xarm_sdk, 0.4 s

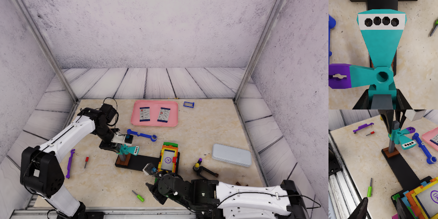R 109 -17 192, 48 66 -58, 81 -58 1, 38. L 282 156 145, -4 -29 -96, -98 17 -1, 32. Camera -133 -67 892, 66 0 -75, 0 -100 0
right.set_servo_cartesian([109.1, -17.1, 191.9, 179.4, -54.9, 55.1])
right.set_gripper_position(360)
left.set_servo_cartesian([282.0, 156.5, 145.3, -179.5, -17.1, -100.2])
left.set_gripper_position(302)

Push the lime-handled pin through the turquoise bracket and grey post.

right.set_servo_cartesian([109.2, -17.0, 192.1, 179.4, -54.9, 55.1])
right.set_gripper_position(357)
left.set_servo_cartesian([282.0, 156.5, 141.8, -179.7, -17.1, -99.7])
left.set_gripper_position(269)
